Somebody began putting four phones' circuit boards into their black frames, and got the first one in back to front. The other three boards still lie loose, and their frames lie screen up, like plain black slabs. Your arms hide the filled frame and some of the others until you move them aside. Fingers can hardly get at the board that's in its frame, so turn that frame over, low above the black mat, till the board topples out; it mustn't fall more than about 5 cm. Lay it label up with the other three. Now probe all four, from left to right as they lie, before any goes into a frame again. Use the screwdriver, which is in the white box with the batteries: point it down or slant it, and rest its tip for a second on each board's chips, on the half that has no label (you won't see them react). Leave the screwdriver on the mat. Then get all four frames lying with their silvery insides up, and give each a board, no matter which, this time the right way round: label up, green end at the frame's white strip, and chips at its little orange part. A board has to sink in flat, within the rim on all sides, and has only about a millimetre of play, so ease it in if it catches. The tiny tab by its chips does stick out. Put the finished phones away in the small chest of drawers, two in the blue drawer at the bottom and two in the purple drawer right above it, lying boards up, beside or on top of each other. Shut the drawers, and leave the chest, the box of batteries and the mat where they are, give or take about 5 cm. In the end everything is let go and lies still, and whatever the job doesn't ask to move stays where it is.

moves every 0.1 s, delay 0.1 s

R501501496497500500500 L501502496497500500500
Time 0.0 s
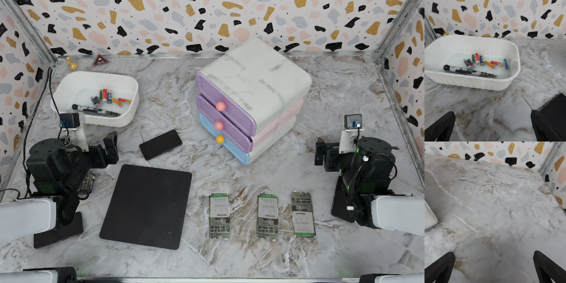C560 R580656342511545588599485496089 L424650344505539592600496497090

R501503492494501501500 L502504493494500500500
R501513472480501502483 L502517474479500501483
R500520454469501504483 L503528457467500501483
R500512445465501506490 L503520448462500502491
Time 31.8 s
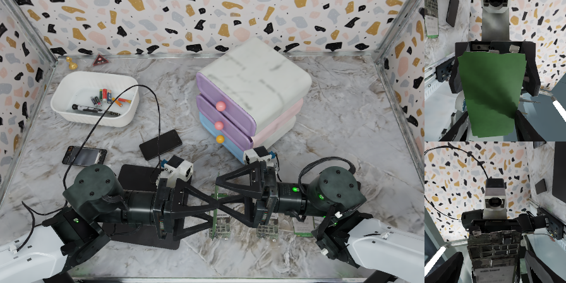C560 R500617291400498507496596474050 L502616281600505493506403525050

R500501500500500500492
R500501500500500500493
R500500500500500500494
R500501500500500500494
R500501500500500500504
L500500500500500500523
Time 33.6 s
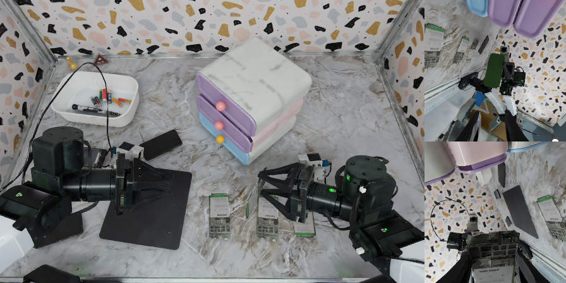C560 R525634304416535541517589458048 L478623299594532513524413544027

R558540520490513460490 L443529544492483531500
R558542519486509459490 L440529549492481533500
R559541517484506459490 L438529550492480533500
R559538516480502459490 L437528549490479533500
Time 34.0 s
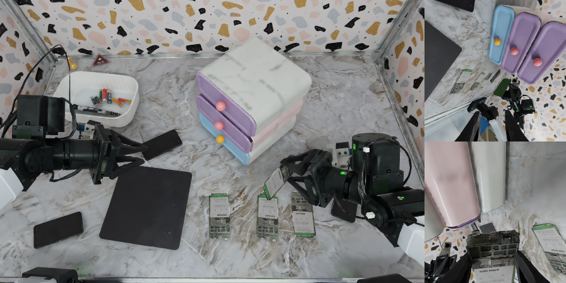C560 R543644316445569548543572446048 L459628321573561531538426556027

R560536513478499460490 L435527549488478533500
R559535511474496462490 L434527548487476533500
R559534507471493464490 L433527546486475533500
R556532507469490468460 L432527543484474532500
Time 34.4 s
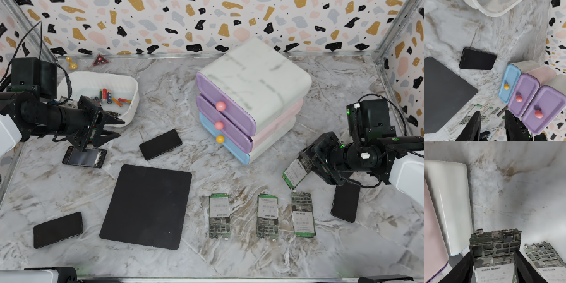C560 R559653326475591532564540435038 L441634341543582539545443569027

R555529508468489471462 L431526541483473532500
R546527509473489477480 L430525538482472532500
R500500500500500500500 L500500500500500500500
R500500500500500500500 L500500500500500500500
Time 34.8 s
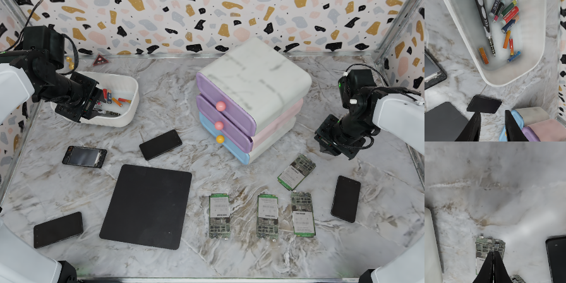C560 R571661336493599514575515435000 L427639357515591537542460581027

R497495495 L506496490500502497500
R501497506 L498493505
R500504496496501500500 L499503499
R500507490494501500500 L499508494496499500500
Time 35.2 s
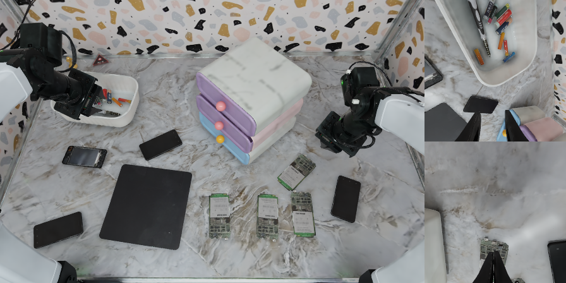C560 R570658337492598519574518436000 L428636357518590540543456579027

R500506490494501500500 L499508494496499500500
R501506490494501500500 L499508494496499500500
R501506491494501500500 L499508494496500500500
R500504493495501500500 L499507494496500500500
R500501495 L499506495497499500500
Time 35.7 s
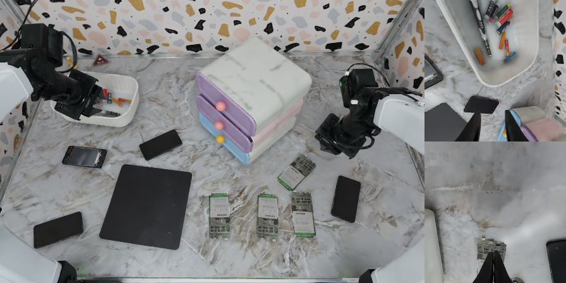C560 R570660335492599515574516435000 L428638356518590539543457580027

R500499499 L499504496
R501498500 L499502497
L499502498
hold
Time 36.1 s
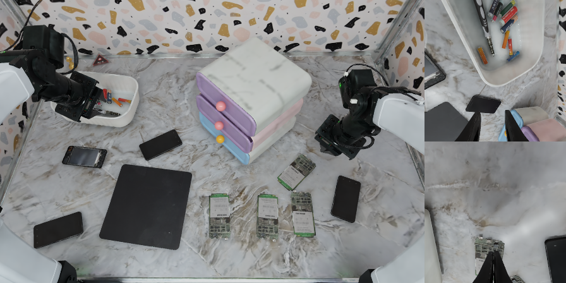C560 R570660335492599514574515434000 L428638356518591537543459580027

hold
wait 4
R497499501503497497540 L492501501498497504500
R494500500505494494540 L484502502495494508500
R486500495509487488505 L468505510490488515500
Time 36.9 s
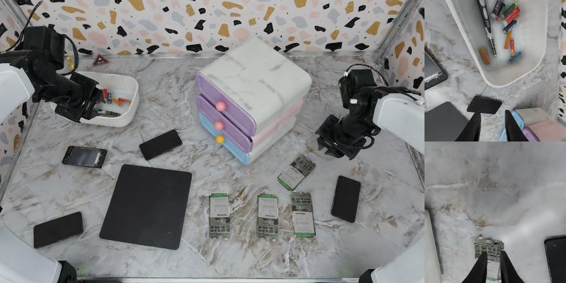C560 R570660335494599514575514435039 L427640355514592535542462583027

R478500490513481482481 L456505519488483521500
R470500484515475480489 L447510531487479525500
R467500484516473480500 L442516534487477527500
R474506487513478484500 L450524534489479523500
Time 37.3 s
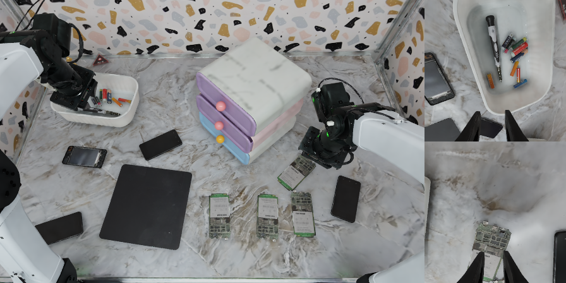C560 R559662328505597523590506456021 L414643367490596526533479592027

R481510491511483488500 L459529530491482519500
R492514497507490493500 L474532518492488513500
R497517500505495497500 L486531512494493508500
R501515501504497498500 L493528503494496505500
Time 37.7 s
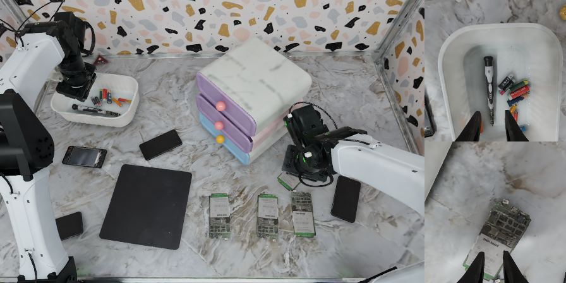C560 R554667325509595530595500468021 L405655376473595516522490597027

R501518498501498498500 L496524501495498503500
R502517495499498497500 L498517501496499503500
R502514494498498497500 L499512500497500502500
R502510495499498498500 L499505501
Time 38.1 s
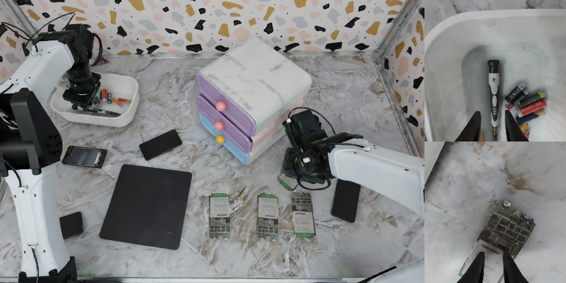C560 R554670324510595530595500469021 L405663376472595510521496598027

R502507495499498498500
R502507495499498498500
R502507495499498498500
R502507495499498498500
R502507495499498498500
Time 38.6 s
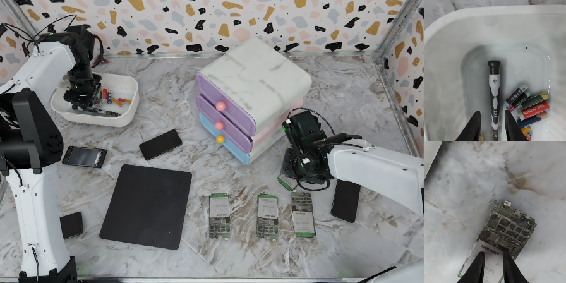C560 R554670324510595530595500469021 L404663376471595510521496598027

R502506496
R501504498
hold
hold
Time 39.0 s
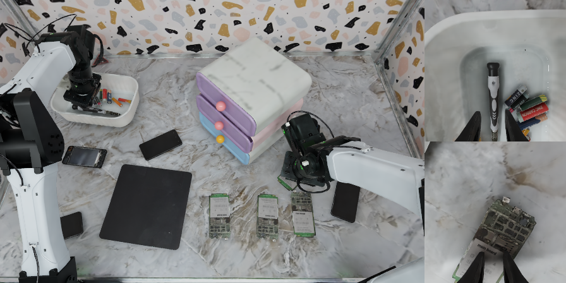C560 R555671323511595530595498470020 L404663376470595510521496598027

hold
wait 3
R503501501 L500501500
R505501502 L500503500
R509501504 L500506501
